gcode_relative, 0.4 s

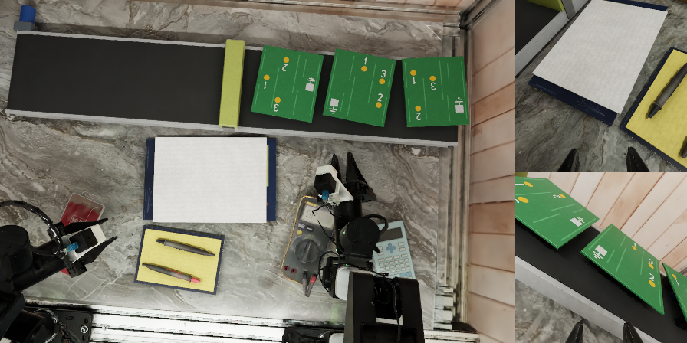R 388 -298 86, 97 10 -20, 19 -83 52, 29. L 212 162 116, 47 -65 -59, -85 -51 -12, 34. Camera 252 -144 981, 11 2 -99, 7 -100 -1

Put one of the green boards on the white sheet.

T1 G91 G1 X10.1 Y18.8 Z-5.1 A-13.1 B-1.3 C7.9 S28.5
T2 G91 G1 X-37.1 Y-36.3 Z-7.2 A4.0 B3.6 C-14.4 S34.1
